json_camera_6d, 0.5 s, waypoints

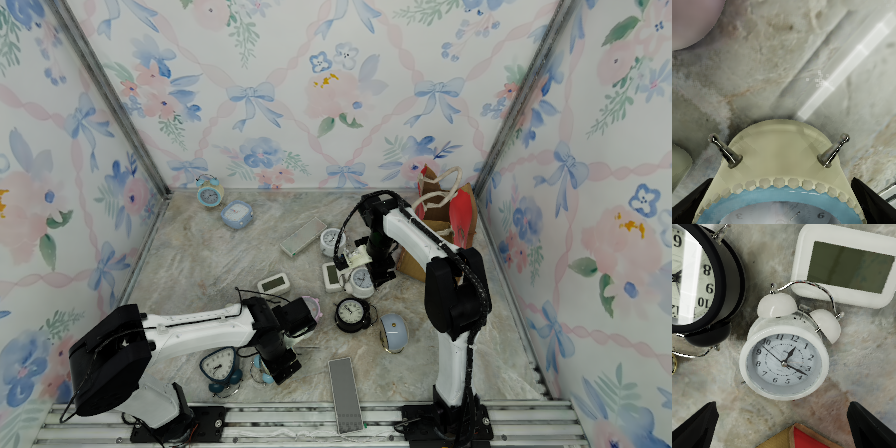R 97 129 910, -11 65 75, -32 -74 59, 92. L -145 339 817, 0 62 78, 61 62 -49, 91. Camera 877, 1 -63 -78
{"right": {"position": [0.097, 0.129, 0.910], "rotation": [-0.941, 0.179, -0.287, -0.321, -0.741, 0.590], "gripper": 0.092}, "left": {"position": [-0.145, 0.339, 0.817], "rotation": [0.790, -0.480, 0.381, 0.613, 0.616, -0.494], "gripper": 0.091}}

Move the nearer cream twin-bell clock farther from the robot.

{"right": {"position": [0.088, 0.135, 0.919], "rotation": [-0.950, 0.158, -0.268, -0.291, -0.755, 0.588], "gripper": 0.092}, "left": {"position": [-0.146, 0.338, 0.817], "rotation": [0.791, -0.481, 0.378, 0.612, 0.621, -0.490], "gripper": 0.068}}
